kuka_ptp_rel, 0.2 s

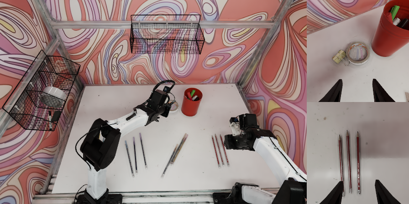R joints -6 67 42 -46 -2 -5, 242 -325 92, 33 0 -94, -1 -100 0, 50. L joints -37 111 81 -9 -6 -5, 446 -5 145, 68 -37 -63, -48 -88 -1, 49. Camera -117 64 875, 63 -1 -78, -1 -100 0

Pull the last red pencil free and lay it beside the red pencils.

R: GRIP(49.8)
L: PTP_REL {A1 0.12, A2 0.10, A3 0.05, A4 0.03, A5 0.10, A6 0.08}
L: GRIP(49.7)
